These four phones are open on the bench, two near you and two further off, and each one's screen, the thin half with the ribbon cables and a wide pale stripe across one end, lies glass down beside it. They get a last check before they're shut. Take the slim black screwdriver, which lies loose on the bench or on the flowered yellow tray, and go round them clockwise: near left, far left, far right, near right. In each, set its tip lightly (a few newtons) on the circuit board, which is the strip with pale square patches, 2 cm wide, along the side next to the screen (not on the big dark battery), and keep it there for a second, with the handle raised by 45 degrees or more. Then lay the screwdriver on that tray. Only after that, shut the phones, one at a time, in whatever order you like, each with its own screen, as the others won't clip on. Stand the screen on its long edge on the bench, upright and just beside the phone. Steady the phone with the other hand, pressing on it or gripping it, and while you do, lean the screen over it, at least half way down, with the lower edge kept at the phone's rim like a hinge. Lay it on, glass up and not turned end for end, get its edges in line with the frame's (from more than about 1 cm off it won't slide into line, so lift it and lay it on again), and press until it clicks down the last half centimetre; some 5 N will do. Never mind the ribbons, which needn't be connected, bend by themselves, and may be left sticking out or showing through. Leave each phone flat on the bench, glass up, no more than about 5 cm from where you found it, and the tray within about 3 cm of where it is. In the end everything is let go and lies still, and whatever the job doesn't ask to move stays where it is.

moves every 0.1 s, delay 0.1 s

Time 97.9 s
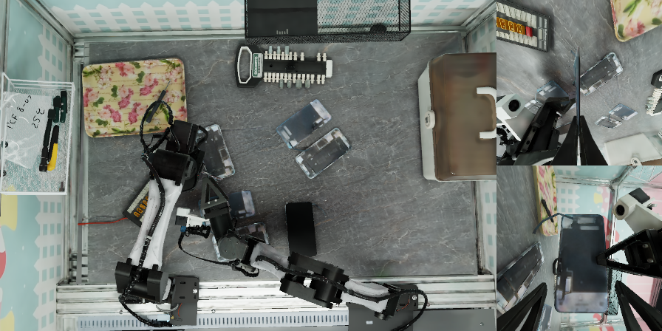C585 R474833275469491595498401489091 L472825277516599506538489592002

R482534469473491504500 L508503508503511500498
R488527475466491508500 L514505514504519500498
R496518489460495512500 L525510522505529500498
R502517498455498513500 L533517529505535500498
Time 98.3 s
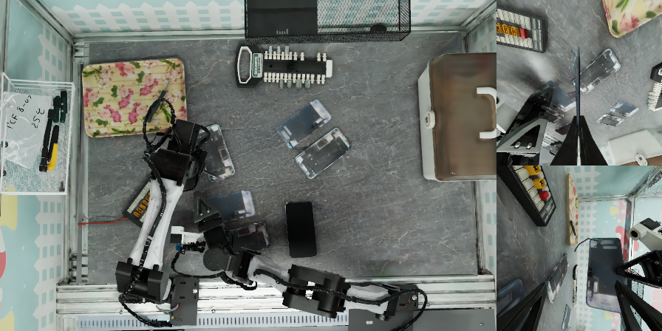C585 R467843264460512591501401514091 L474824278516598507546486588002

R508521514452503512474 L538522532505540500498
R516524528450508510474 L539522534505542499498
R520518541459511509461 L539521534506542498498
R520510545469512508474 L538520533505542497498
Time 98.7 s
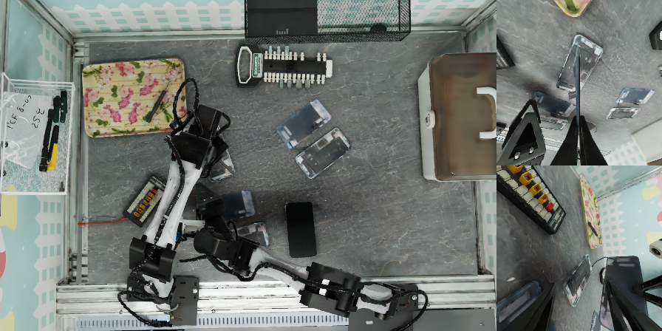C585 R467846267456539581512413549066 L483829286517598505571484569002

R515515526480508504461 L534521529503536498498
R511524510486505499473 L530523526502530500498
R509537497490502495472 L517528513497521502498
R508541494492501493485 L507532502493513504498
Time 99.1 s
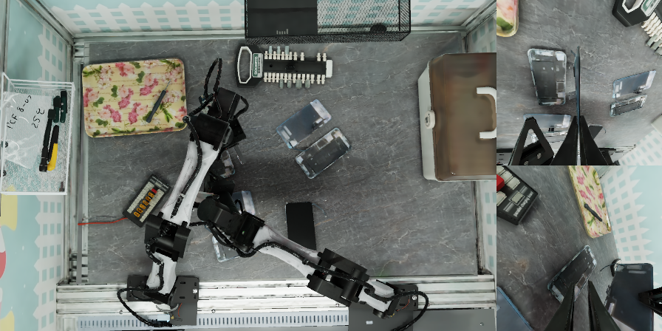C585 R474848281462554575526428565009 L495834298521598504591479537002

R507534496494501494500 L499531494492508505498
R506525497495501495500 L497529492492505505498
R505519498496501497500 L498521494494504503498
R505516499497501497500 L500518495495503502498
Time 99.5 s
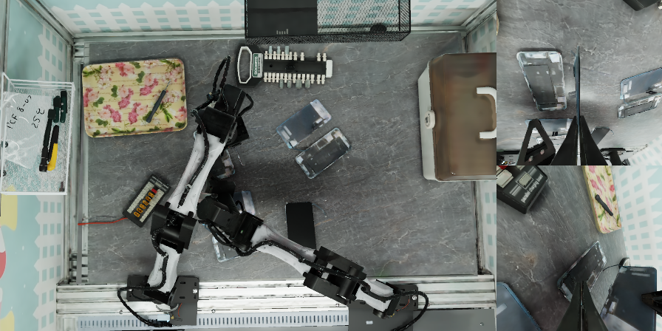C585 R475854279464559573523430568000 L496839298518598497593484531002

R504516499497501497500 L500517496496502502498
R504516499497501497500 L500515497497502502498
R504514499498500497500 L500515497497502502498
R503509500 L500515497497502502498
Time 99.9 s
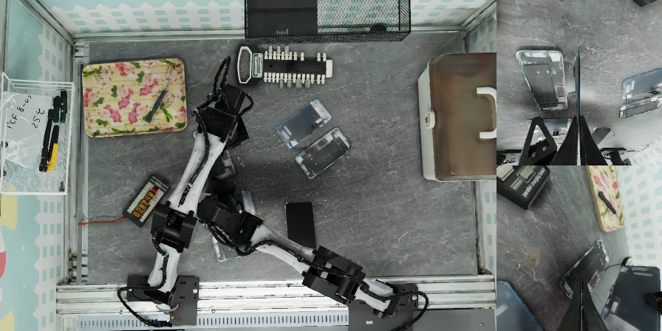C585 R475856279465560572522431569000 L496840298518598496594484531002

R502503501 L500514498497502502498
L500510499
L500505500
hold
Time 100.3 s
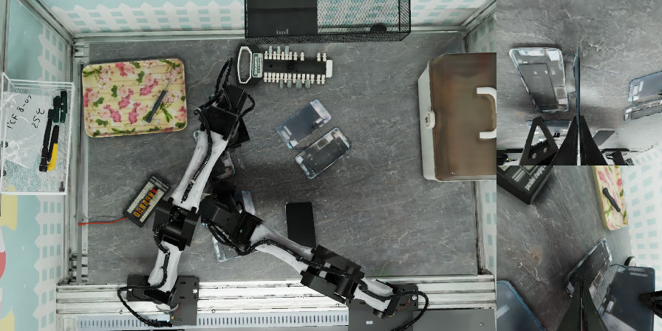C585 R475857279466561571522431570000 L496844297516598492594487530002

L500498501
L500498502
L500497502
L501498502
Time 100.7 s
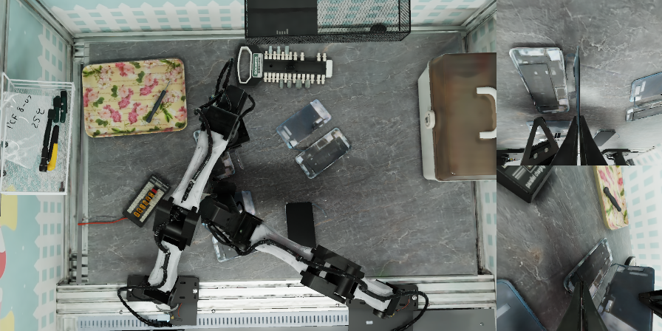C585 R476858278466562571521432570000 L496844297515599492595488530002

L501498502
L500497502
L500497501
L501498501
L500498501
L500498501
L500498501
L500498501
L500498501
L500498501
L500498501
R500503500 L494498498499500503498
R501506499499501499500 L489499495498500506498
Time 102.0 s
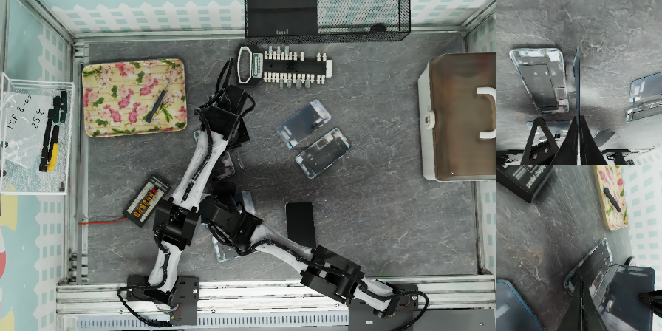C585 R475858278465561571521431570000 L496844297515599493595487530002

R501510499 L488500493498500507498
R502513499498501498500 L489502491497500506498
R504518499498501497500 L491502492497500504498
R505520498497500496500 L493503492496500503498
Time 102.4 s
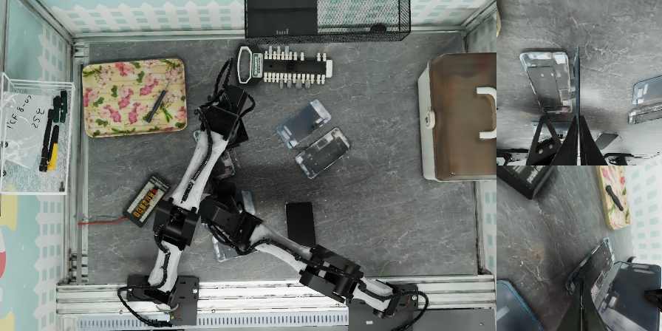C585 R476860278466562571520431570000 L494843297511599494595491530002

R508525494495500494500 L494507491495500503498
R512531491493499491500 L495510491494500503498
R516540487491498488500 L495514491493500503498
R521550484489498485500 L495518491493500504498
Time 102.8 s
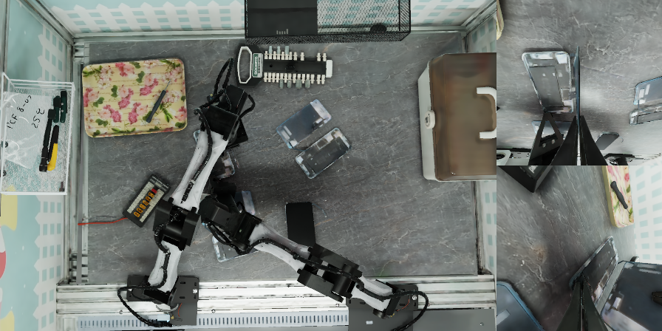C585 R476862278467563570520432570000 L494843297511599494595492530002

R522554483489498484500 L495519491492500504498
R523558482488498483500 L495518491493500504498
R523556482488498484500 L495515492493500503498
R524556482488498483500 L496512492494500503498
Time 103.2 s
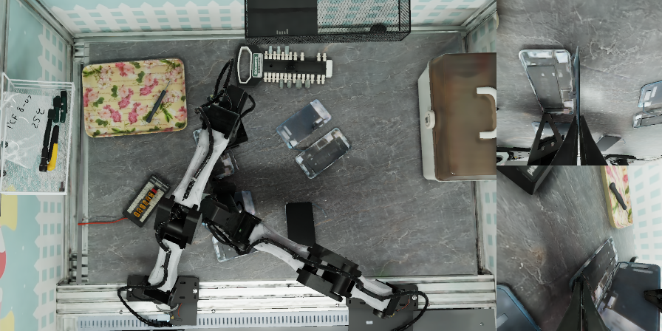C585 R475862279466562571520431570000 L493846297509599491595494530002

R525556481488498483500 L496511492495500503498
R525556481488498483500 L496510492495500502498
R525556481488498483500 L496510493495500502498
R525556481487498483500 L496510493495500502498
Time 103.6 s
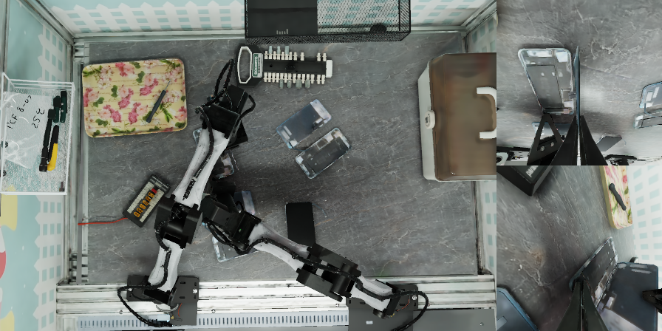C585 R475862279466562571521431569000 L493846297509599491595494530002

R526556481487498483500 L497509492495500502498
R525556481487498483500 L497509493496500502498
R525556480487498483500 L497508494496500502498
R525556480487498483500 L497508496497499502498
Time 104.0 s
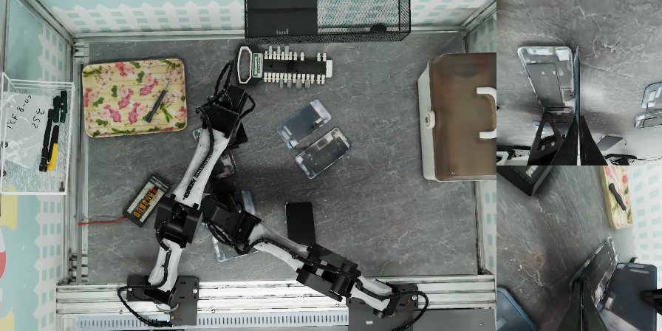C585 R475862279466562571521431569000 L493847296509599490595495530002

R525556480487498483500 L497508496497500502498
R525556481487498483500 L498507497
R525556481487498483500 L498507498
R525556481487498483500 L498507498
R525556480487498483500 L498506498
R525556480487498483500 L498507498
R525556480487498483500 L504504506503502494498
R525556481487498483500 L511500514508504487498
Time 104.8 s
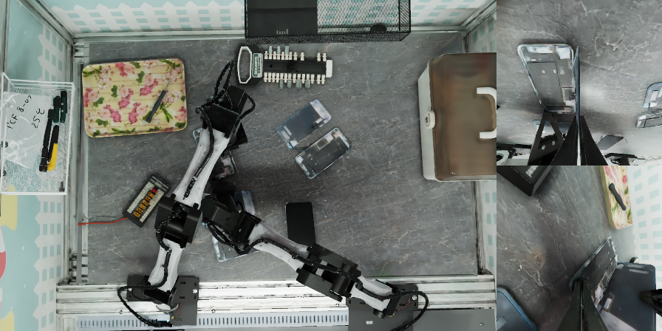C585 R475862279466562571521431569000 L493847295509599488595495530002

R525556480487498483500 L510491514513505478498
R525556480487498483500 L508482515517505471498
R525556480487498483500 L504477515519505466498
R525556481487498483500 L504471516521505464498
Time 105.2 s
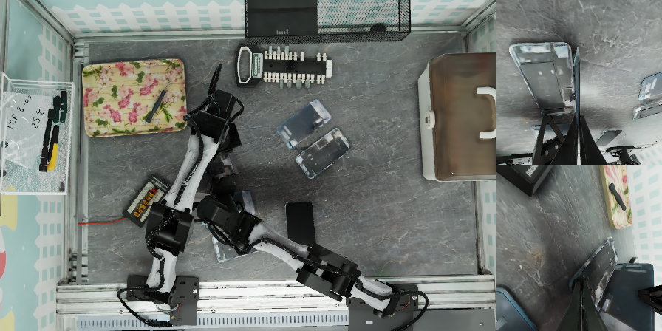C585 R475862279466562571521431569000 L491847294523597492594480527002

R525556481487498483500 L503470515522506463498
R525556480487498483500 L502468514523506462498
R525556480487498483500 L502466514524506462498
R525556480487498483500 L503464514526506462498
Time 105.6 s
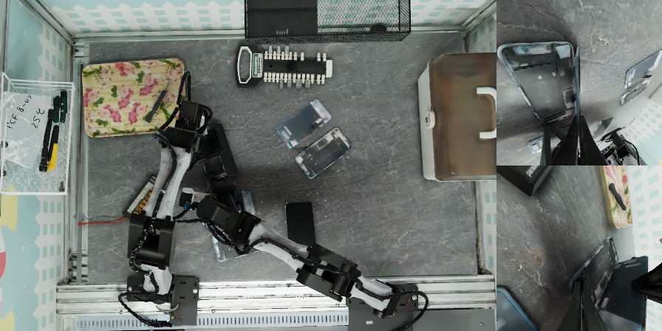C585 R475862279466562571521431569000 L486849292550586500584451524002

R525556481487498483500 L502466514526506463498
R525556481487498483500 L501468513525506463498
R525556481487498483500 L498474511521504469498
R525556480487498483500 L494480508517503474498
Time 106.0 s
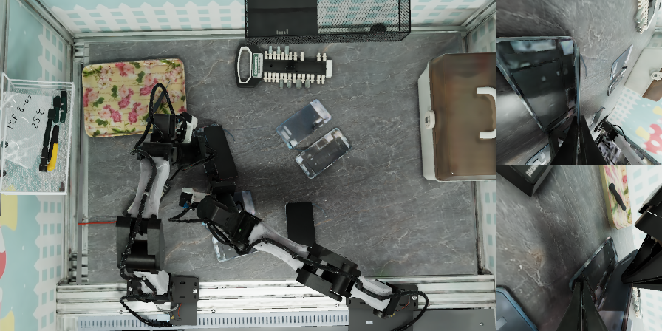C585 R475862279466562571521431569000 L483851290573568506565427520002

R525556480487498483500 L493482508514502481498
R525556480487498483500 L491484508512501487498
R525556480487498483500 L492487509510499492498
R526556480487498483500 L492490509508498495498
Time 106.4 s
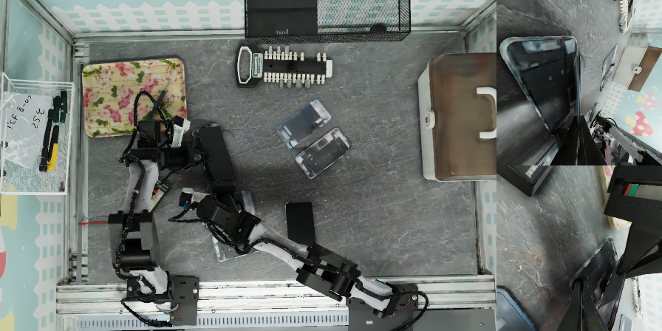C585 R475862279466561571521431569000 L479851289583556509554417517002

R526556480487498482500 L494492508506497497498
R526556480487498482500 L494494507504497498498
R526556480487498482500 L495494507504497498498
R526556480487498482500 L495493507504498499498
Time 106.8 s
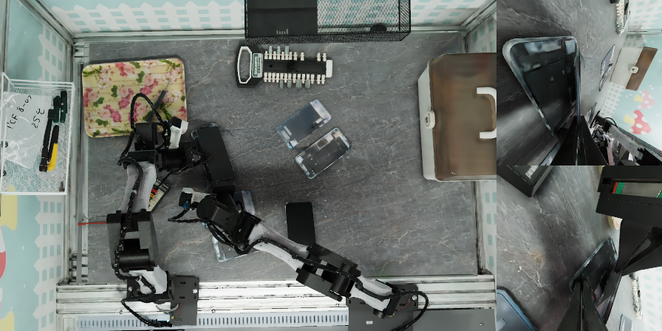C585 R475862279466561571521431569000 L479852289584553511551416516002

R526556481487498482500 L495493507504498499498
R526556481487498482500 L495493507503498500498
R527556480487498482500 L495493507503498500498
R527556480487498482500 L495493507503498500498
R527557480487498482500 L496493507503498500498
R527557480487498482500 L496493507503498500498
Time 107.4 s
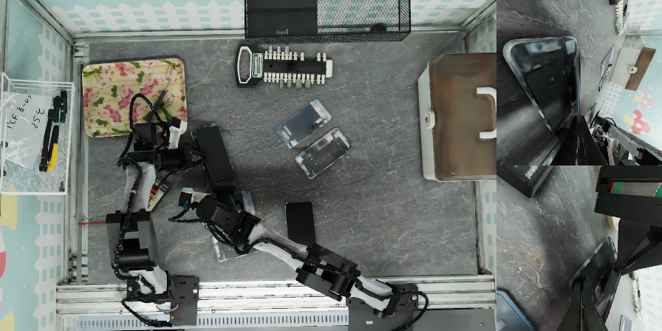C585 R475861279466561571521431569000 L478852289584553512551415516002

R527556480487498482500 L498494505503499500498
R527556480487498482500 L499494505503500500498
R527557480487498482500 L500494504503500500498
R527557479487498482500 L500494504
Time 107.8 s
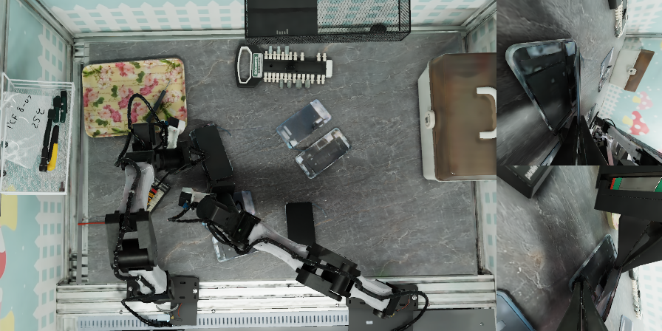C585 R475861279466561571521431569000 L477852290584553513550415517002

R527556479487498482500 L500494503
R527556480487498482500 L500494503
R527557480487498482500 L501494502
R527556480487498482500 L501495502
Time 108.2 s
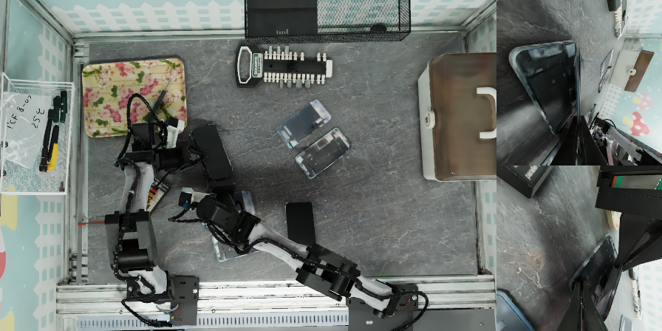C585 R475861279466561571521431569000 L477852290584553513551415517002

R527556480487498482500 L502495502
R527556480487498482500 L502496502
R527556480487498482500 L502496501
R527556480487498482500 L502497500
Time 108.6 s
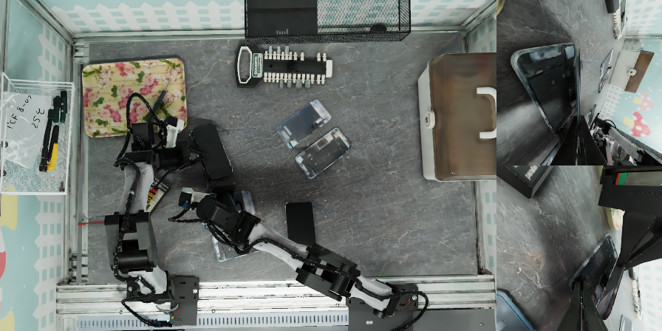C585 R475861279466561571521431569000 L477851290583553514551416516002

R527557480487498482500 L502498500
R527556480487498482500 L502498500
R527556480487498482500 L502499500
R527556480487498482500 L502499500
R527556480487498482500 L502499500
R527556479487498482500 L502499500
R527556480487498482500 L501491504503500500498
R527556480487498482500 L499484509506499500498
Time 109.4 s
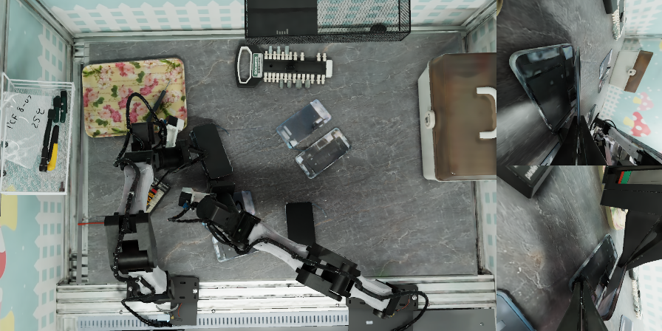C585 R475861279466561571521431569000 L477851291584553514551415516002

R527556480487498482500 L498477513509499500498
R527556480487498482500 L497474515510498500498
R527556480487498482500 L497491506503498500498
R527556480487498482500 L497509496496497499498
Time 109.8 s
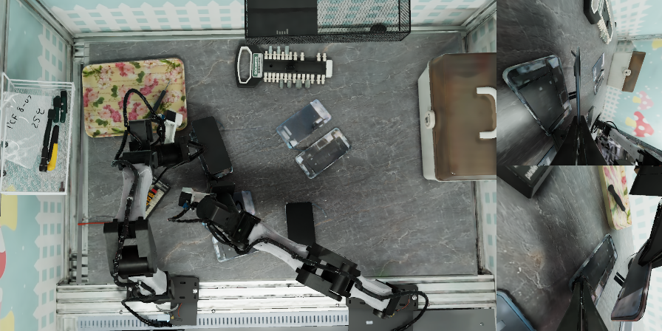C585 R475861279466561571521431569000 L477845294583552519551415509002

R527556480487498482500 L497522490491497499498
R527556480487498482500 L497528485489497499498
R527556479487498482500 L497526487490498499498
R527556480487498482500 L497522490492498499498
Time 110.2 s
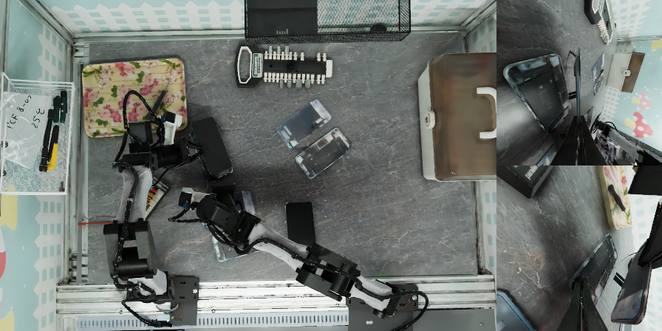C585 R475861279466561571521431569000 L477846293583552519551414510002

R527556480487498482500 L497518494493498499498
R527556480487498482500 L498517494493499499498
R527556480487498482500 L498516494494499499498
R527556480487498482500 L498516494494499499498
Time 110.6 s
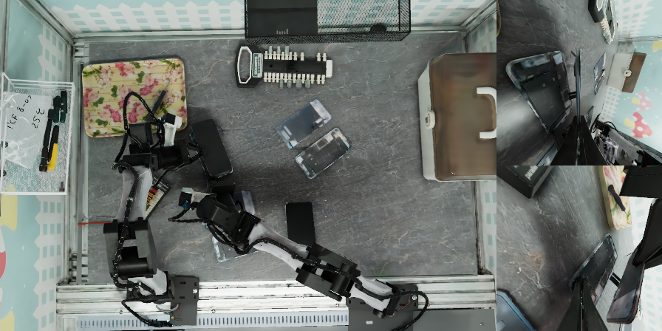C585 R475861279466561571521431569000 L476847292584552519550414512002

R527556480487498482500 L498513494495499500498
R527556479487498482500 L499508496496499500498
R527556480487498482500 L500504498
R527556480487498482500 L500502499
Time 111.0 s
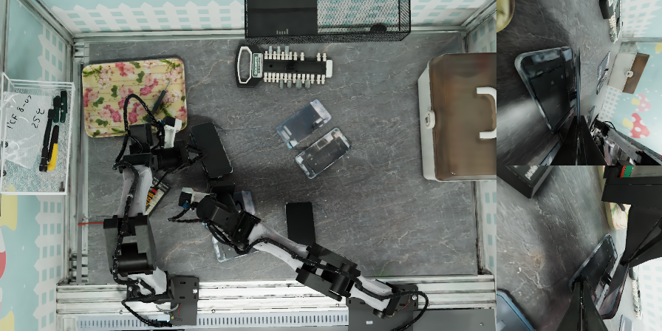C585 R475861279466561571521431569000 L476850291584552517550415516002

R527557480487498482500
R527556480487498482500
R527556480487498482500
R527556480487498482500
R527556480487498482500
R527556480487498482500
R527556479487498482500
R523547483489498485500
R519538486491499488500
R513521490494499492500
R507503494497499497500
R504487498500501501500
R501472501502502504500
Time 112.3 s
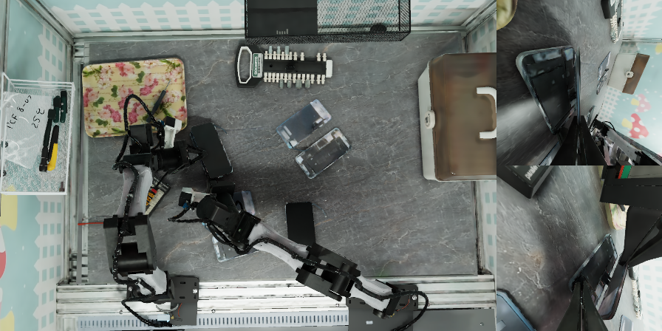C585 R475861279466561571521431569000 L476850291584552517550415517002

R501467492502502504500 L500500500500500500514
R501461485501502504500 L500500500500500500505
R502457477502502504500 L500500500500500500520
R500456470502501504500 L500500500500500500515
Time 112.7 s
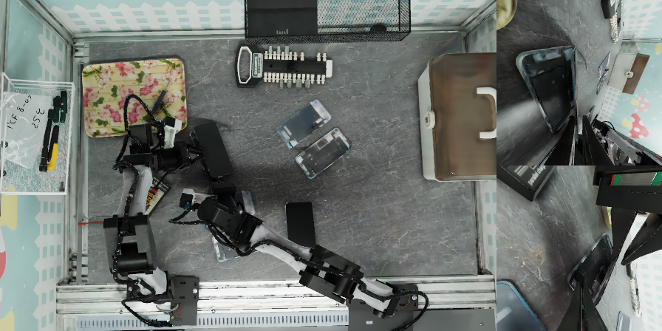C585 R475858277465561571522431569000 L476850291584552517550415517011

R501464475502501503500 L499502499499500501513
R502472484501501503500 L498504498498499503500
R504480495501502502500 L496502500498499506500
R506484499501503501500 L494499501498498510500
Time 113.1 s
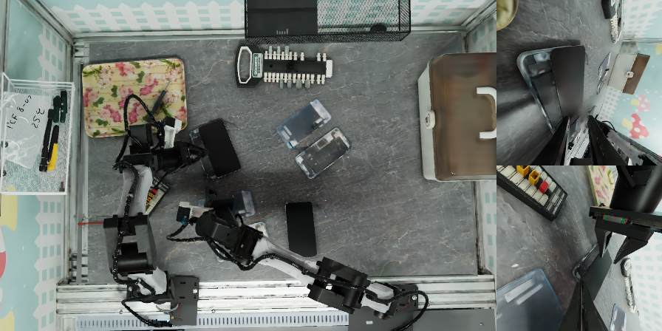C585 R473851270462559571522431569000 L476851291583553517550415517026

R505484500501503501500 L493495503498498512500
R504483500502503502500 L493490506499498514500
R503483500502503502500 L493490506499499515500
R503483500502503502500 L494493504498499516500
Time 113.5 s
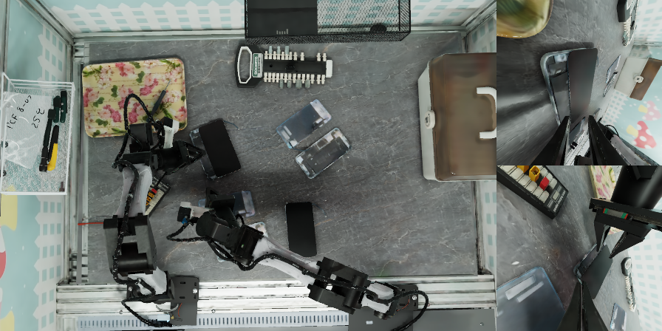C585 R474851269463560571522431569000 L473853291577562516558422522026

R502483500502502502500 L494497500496499517500
R501487499 L493500498494499517500
R500494499 L494499499495499517500
L494498500495499517500
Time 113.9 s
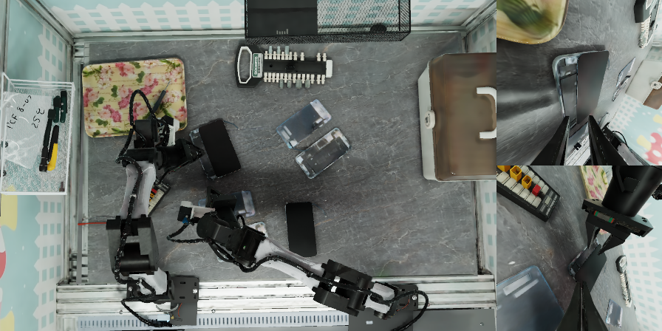C585 R475846270463557573525431567000 L472854291567573513568432526026

R500504499 L496496501496500515517
R500503499 L498494502498501512517
R500503500 L498493500498501509526
R500503500 L498494497497501506518
